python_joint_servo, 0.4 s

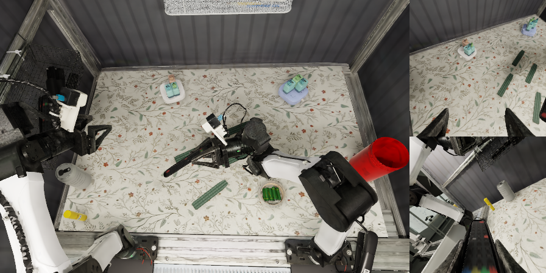R joints 36 108 51 61 -69 42, 243 73 208, -27 96 4, 74 24 -62, 35. L joints 26 68 83 -67 42 38, 290 320 331, 70 -40 -59, -48 -88 4, 62. Camera -1 -3 868, 42 7 -90, 2 -100 -6
right.servo_j([0.630, 1.888, 0.895, 1.065, -1.205, 0.726])
right.gripper.move(0.035)
left.servo_j([0.456, 1.195, 1.454, -1.164, 0.737, 0.658])
left.gripper.move(0.062)

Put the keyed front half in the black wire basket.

right.servo_j([0.657, 1.768, 0.902, 0.818, -1.246, 0.440])
right.gripper.move(0.000)
left.servo_j([0.403, 1.066, 1.281, -1.333, 0.892, 0.810])
left.gripper.move(0.068)
